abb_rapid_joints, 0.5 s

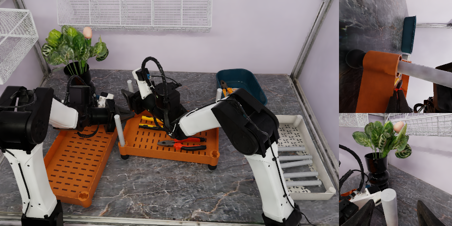R joints 44 123 73 49 -1 0, 439 119 176, 72 70 -2, 70 -72 0, 59. L joints -5 108 49 23 58 -58, 397 127 88, 36 -88 -31, 11 -29 95, 0. Camera -249 -4 768, 69 -1 -72, 0 -100 1
T_ROB_R: MoveAbsJ [44.3,123.0,72.6,49.1,-0.6,0.3], vmax, fine, tool0;
T_ROB_R: g_MoveTo 59.4;
T_ROB_L: MoveAbsJ [-4.8,107.6,49.0,23.1,57.8,-57.9], vmax, fine, tool0;
T_ROB_L: g_MoveTo 0.0;

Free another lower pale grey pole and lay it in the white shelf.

T_ROB_R: MoveAbsJ [44.2,122.9,72.5,48.9,-0.7,0.1], vmax, fine, tool0;
T_ROB_R: g_MoveTo 19.8;
T_ROB_L: MoveAbsJ [-4.8,108.0,48.8,21.3,57.1,-58.0], vmax, fine, tool0;
